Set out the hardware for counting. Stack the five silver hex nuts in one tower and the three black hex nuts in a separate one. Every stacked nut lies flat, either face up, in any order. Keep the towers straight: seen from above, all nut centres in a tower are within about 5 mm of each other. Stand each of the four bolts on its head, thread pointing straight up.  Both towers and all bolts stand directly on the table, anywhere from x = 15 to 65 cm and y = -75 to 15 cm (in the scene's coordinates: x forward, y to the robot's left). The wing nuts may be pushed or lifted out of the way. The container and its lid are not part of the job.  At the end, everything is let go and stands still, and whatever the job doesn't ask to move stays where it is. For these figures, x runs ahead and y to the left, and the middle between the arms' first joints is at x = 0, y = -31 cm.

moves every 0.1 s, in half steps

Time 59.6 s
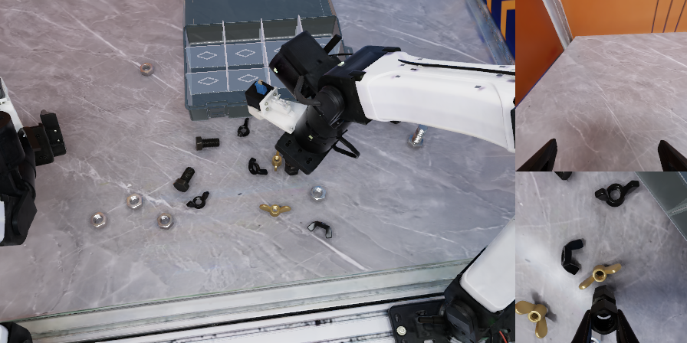C561 R518667347478596517560500580023 L404658359463537585593513534095

R500512500
R500510500
R500508500
R500508500
R500508498
R500508498
R500508498
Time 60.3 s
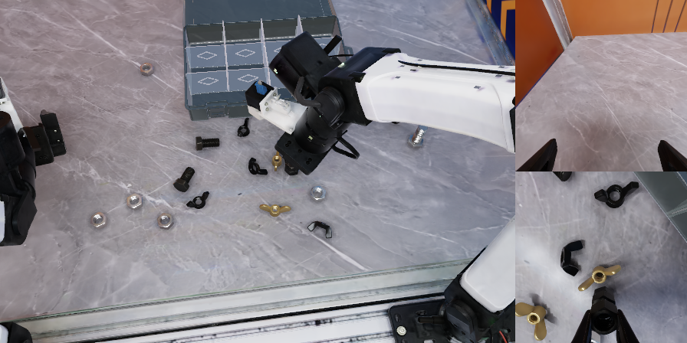C561 R518667347477596518560499580023 L404658359463537585593513534095

R500508498
R500506498
hold
hold
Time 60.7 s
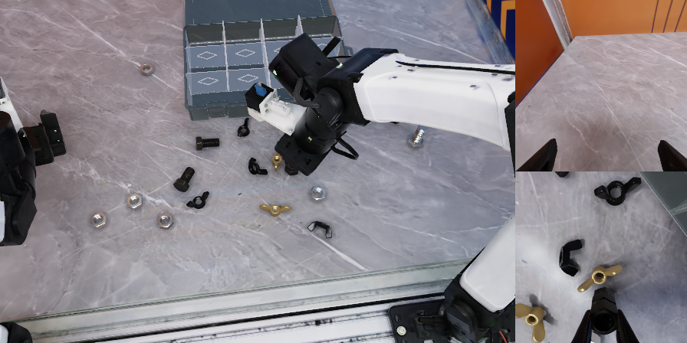C561 R518668347478596517560500580023 L404658359463537585593513534095

hold
R500500500500500500518
R500500500500500500518
R500500500500500500512
